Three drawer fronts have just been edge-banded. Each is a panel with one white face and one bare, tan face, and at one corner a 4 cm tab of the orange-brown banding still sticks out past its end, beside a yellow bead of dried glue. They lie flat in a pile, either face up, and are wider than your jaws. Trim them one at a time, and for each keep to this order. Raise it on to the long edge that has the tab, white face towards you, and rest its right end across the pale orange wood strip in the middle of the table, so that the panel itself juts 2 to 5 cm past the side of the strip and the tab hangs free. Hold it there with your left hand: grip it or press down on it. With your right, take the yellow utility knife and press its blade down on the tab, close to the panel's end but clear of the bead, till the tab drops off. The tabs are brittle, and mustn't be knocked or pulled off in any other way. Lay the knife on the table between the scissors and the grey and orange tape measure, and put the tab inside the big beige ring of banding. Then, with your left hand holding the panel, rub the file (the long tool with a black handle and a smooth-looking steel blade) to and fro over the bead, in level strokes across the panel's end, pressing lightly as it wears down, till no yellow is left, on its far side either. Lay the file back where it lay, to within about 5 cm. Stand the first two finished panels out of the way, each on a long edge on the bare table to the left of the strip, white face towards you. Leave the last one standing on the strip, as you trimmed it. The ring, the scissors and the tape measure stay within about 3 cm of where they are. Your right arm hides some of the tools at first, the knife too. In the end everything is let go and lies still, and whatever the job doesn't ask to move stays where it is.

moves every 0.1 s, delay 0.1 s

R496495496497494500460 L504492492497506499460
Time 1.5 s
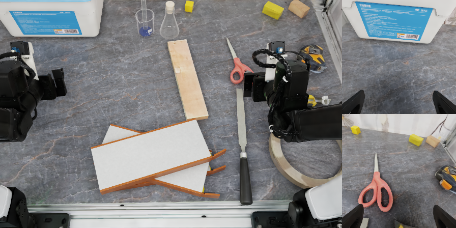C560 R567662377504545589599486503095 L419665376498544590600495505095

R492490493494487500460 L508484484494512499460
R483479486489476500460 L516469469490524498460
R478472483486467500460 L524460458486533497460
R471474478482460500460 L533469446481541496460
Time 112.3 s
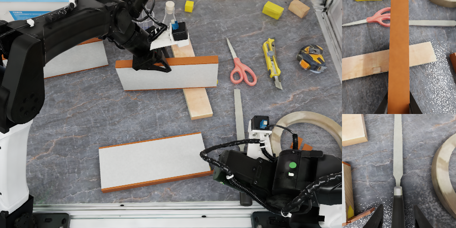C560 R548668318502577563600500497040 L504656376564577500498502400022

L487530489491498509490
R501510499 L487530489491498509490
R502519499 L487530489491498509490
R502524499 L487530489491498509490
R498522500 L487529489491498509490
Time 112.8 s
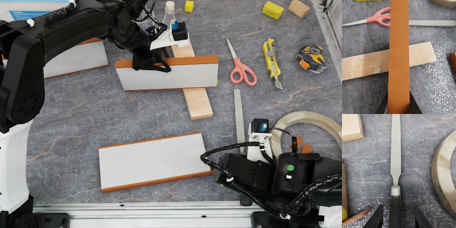C560 R550672318504578563600498497040 L504656376564577500498502400022

R493516502501499503500 L487530489491498509490
R490514502501499504500 L487530489491498509490
R491508502501499504500 L487529489491498509490
R492503502500499503500 L487530489491498509490
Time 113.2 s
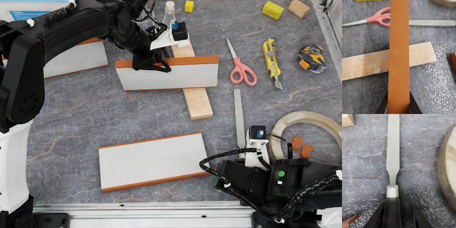C560 R550679317504578563600497497040 L504656376564577500498502400022

R495501500 L487530489491498509490
R497501499 L487530489491498509490
R498501499 L487530489491498509490
R499501499 L487530489491498509490
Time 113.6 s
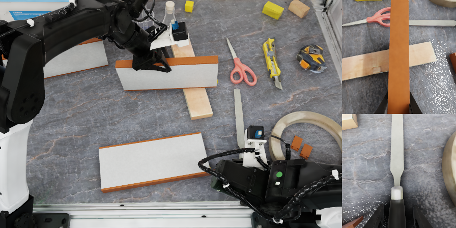C560 R549679318502577564600499497040 L504656376564577500498502400022

R499501499 L487530489491498509490
R499501498 L487530489491498509490
R499501498 L487530489491498509490
L487530489491498509490
L487530489491498509490
L487530489491498509490
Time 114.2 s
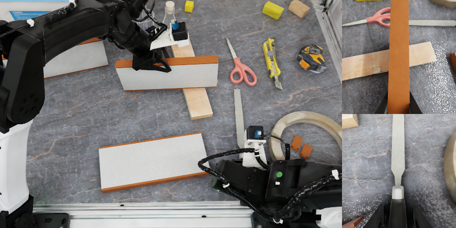C560 R548679318502577563600500498040 L504656376564577500498502400022

R499501499499500500460 L487530489491498509490
R499501499500500500460 L487529489491498509490
R500500499500500500481 L487529489491498509490
R500500500500500500481 L487530489491498509490
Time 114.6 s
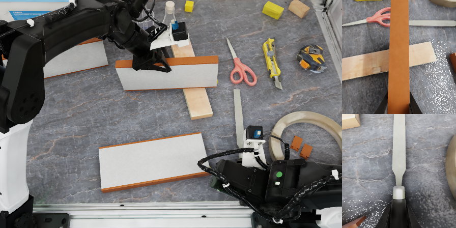C560 R548679318501577563600500498020 L504656376564577500498502400022

R500500500500501500481 L487530489491498509490
R501489502502501500490 L487529489491498509490
R500477504504501501490 L487530489491498509490
R500463508505500500490 L487530489491498509490
R499451514508500501490 L487530489491498509490
R498448528508498500490 L487530489491498509490
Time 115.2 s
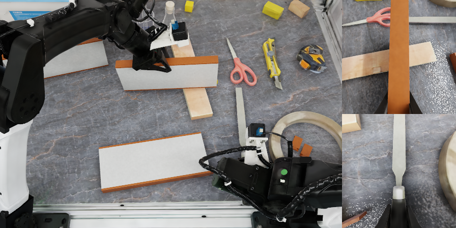C560 R548674318501578563600500499020 L504656376564577500498502400022

R501450540507497498490 L487530489491498509490
R502458553505494496490 L487530489491498509490
R494461560503489497490 L487530489491498509490
R486468558502486499490 L487530489491498509490
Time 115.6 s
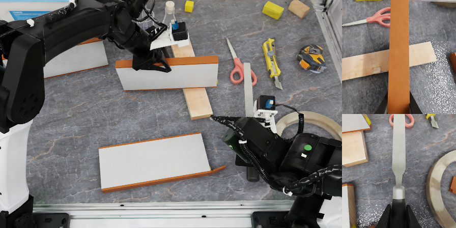C560 R551661329504576565600500494020 L504656376564577500498502400022

R478472555503484501490 L487529489491498509490
R474485543503485503490 L487530489491498509490
R474495534502488504490 L487530489491498509490
R476506525501492505490 L487529489491498509490
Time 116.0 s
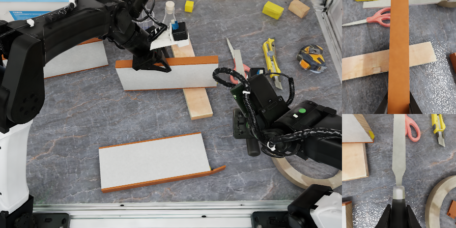C560 R549661341501581558600495504020 L504656376564577500498502400022

R477511520501496505490 L487530489491498509490
R479507518503498506490 L487530489491498509490
R482504517504499506490 L487530489491498509490
R487497516506500506490 L487530489491498509490
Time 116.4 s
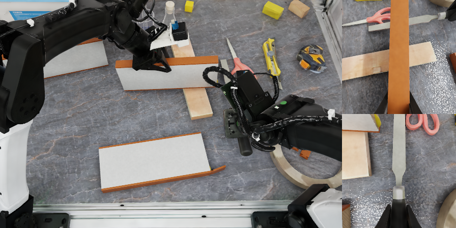C560 R545668343499586552599495510020 L504656376564577500498502400022

R490493514507501505490 L487530489491498509490
R492490513507501505490 L487530489491498509490
R493491512506501504490 L487530489491498509490
R494491511506501504490 L487530489491498509490
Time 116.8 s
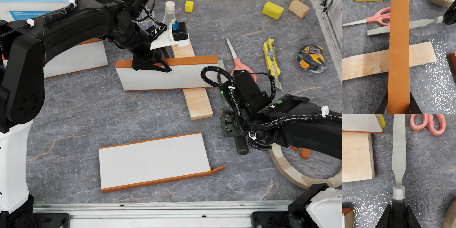C560 R544669344498586552599497510020 L504656376564577500498502400022

R494491511506501504490 L487530489491498509490
R495492510506501503490 L487530489491498509490
R496494507504501502490 L487529489491498509490
R498495505503501501490 L487529489491498509490
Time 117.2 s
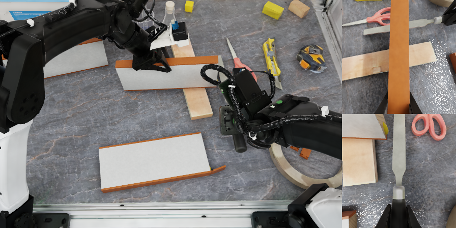C560 R542668346495584554599499510020 L504656376564577500498502400022

R500497503 L487529489491498509490
R501498502 L487529489491498509490
R501498501 L487530489491498509490
R501498501 L487530489491498509490
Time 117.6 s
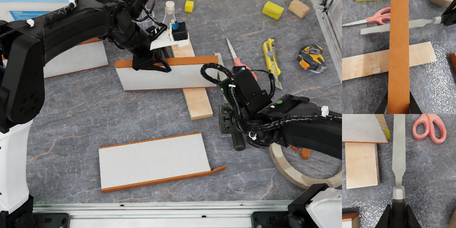C560 R542667346495583556600500510020 L504656376564577500498502400022

R501498501 L487530489491498509490
L487530489491498509490
L487530489491498509490
L487530489491498509490
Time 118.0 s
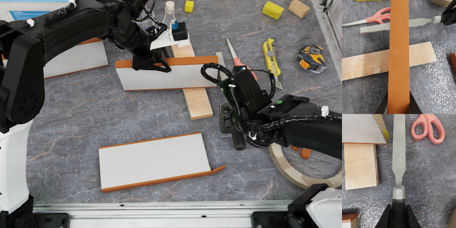C560 R542667347496583556600499509020 L504656376564577500498502400022

L487529489491498509490
R489498500501499502490 L487530489491498509490
R479496500502498504490 L487529489491498509490
R477496501502496505490 L487530489491498509490
R481498504502496505490 L487530489491498509490
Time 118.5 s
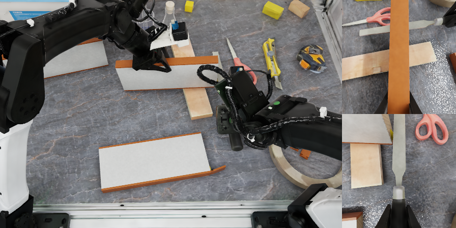C560 R540666346494582557600500510020 L504656376564577500498502400022

R483499508502496505490 L487530489491498509490
R483500513503495505490 L487529489491498509490
R484501516503495505490 L487530489491498509490
R485501518504495505490 L487529489491498509490
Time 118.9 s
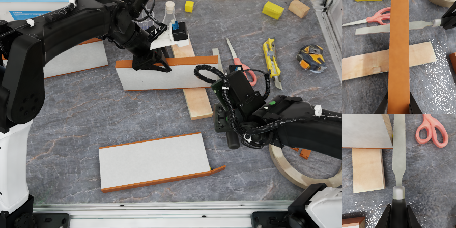C560 R539667348495580559600500508020 L504656376564577500498502400022

R486501519504494505490 L487530489491498509490
R486501519504494504490 L487530489491498509490
R486502519505494504490 L487530489491498509490
R486501520505494504490 L487530489491498509490
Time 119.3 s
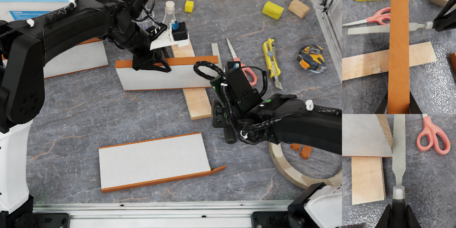C560 R538668352495578562600501508020 L504656376564577500498502400022

R497502507500495501490 L487530489491498509490
R507504494495497498490 L487530489491498509490
R506500481492497499490 L487529489491498509490
R505498472491497499490 L487530489491498509490
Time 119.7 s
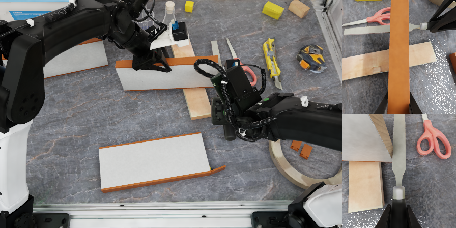C560 R538669355495578563600500508020 L504656376564577500498502400022

R496494474494497501490 L487530489491498509490
R489495478496497503490 L487530489491498509490
R486500485496496504490 L487530489491498509490
R487502492497495504490 L487530489491498509490
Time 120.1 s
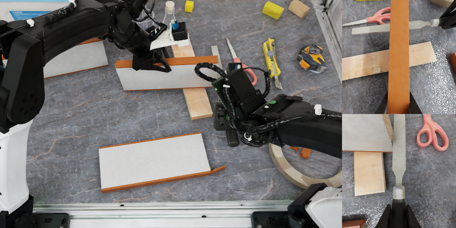C560 R538666349494580560600501509020 L504656376564577500498502400022

R487502500498495504490 L487530489491498509490
R487503505500495504490 L487530489491498509490
R487504510501495504490 L487529489491498509490
R487504515502495504490 L487530489491498509490
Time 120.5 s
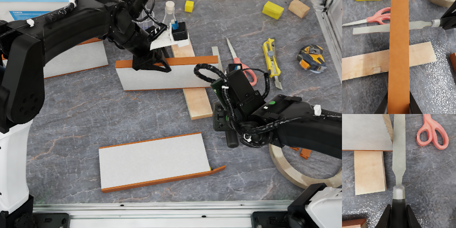C560 R538666349494580560600501508020 L504656376564577500498502400022

R487503518503494504490 L487530489491498509490
R486502519504494504490 L487530489491498509490
R486501520505494504490 L487529489491498509490
R486500520505494504490 L487529489491498509490
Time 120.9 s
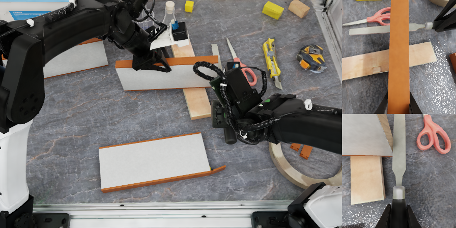C560 R538668352495579561600500508020 L504656376564577500498501400022

R497501508500495502490 L487530489491498509490
R507502495496497499490 L487530489491499509490
R506499482493497499490 L487530489491499509490
R504497472491498499490 L487529489491499509490
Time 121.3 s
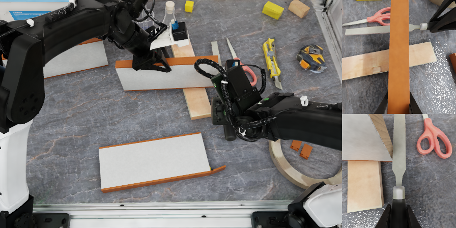C560 R539669354495578562600500508020 L504656376564577500498501400022

R496495473493497501490 L487529489491499509490
R489496477495496503490 L487530489491499509490
R486499486497496504490 L487530489491499509490
R487501493497496504490 L487529489491499509490
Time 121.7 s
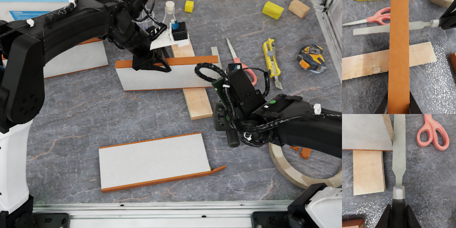C560 R539666348494580559600501509020 L504656376564577500498501400022

R487502501499495504490 L487529489491499509490
R487502506500495504490 L487530489491499509490
R487503511501495504490 L487529489491499509490
R487504515502495504490 L487529489491499509490
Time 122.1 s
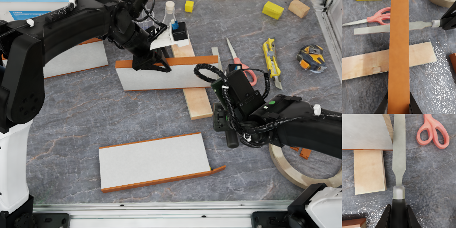C560 R538666348494580559600501508020 L504656376564577500498501400022

R487503518504494504490 L487529489491499509490
R486501519505494504490 L487529489491499509490
R486500520505494504490 L487529489491499509490
R486500521505494504490 L487529489491499509490
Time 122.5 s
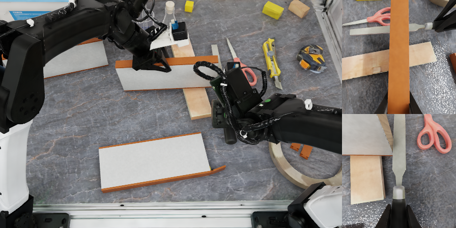C560 R538668352495579561600501508020 L504656376564577500498501400022

R500502514502496502490 L487529489491499509490
R513502507498497499490 L487529489491499509490
R521496503497497499490 L487529489491499509490
R525492499496497499490 L487529489491499509490
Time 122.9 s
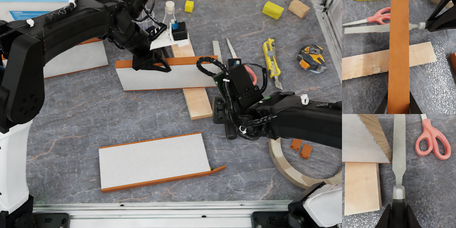C560 R540669356495578562600500507020 L504656376564577500498501400022

R516493497497496500490 L487529489491499509490
R505498495497495500490 L487529489491499509490
R498504495496494500490 L487529489491499509490
R497505495496495500490 L487529489491499509490
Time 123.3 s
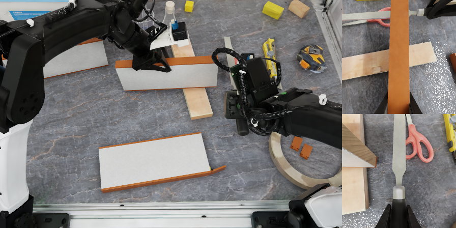C560 R546666357497578562600500506020 L504656376564577500498501400022

R497504496497496500490 L487529489491499509490
R497503497498496501490 L487529489491499509490
R498502498498497501490 L487529489491499509490
R499502499 L487529489491499509490
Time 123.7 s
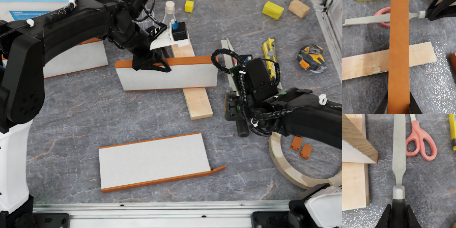C560 R546667356495580560600500509020 L504656376564577500498501400022

L487529489491499509490
L487529489491499509490
L487529489491499509490
L487529489491499509490
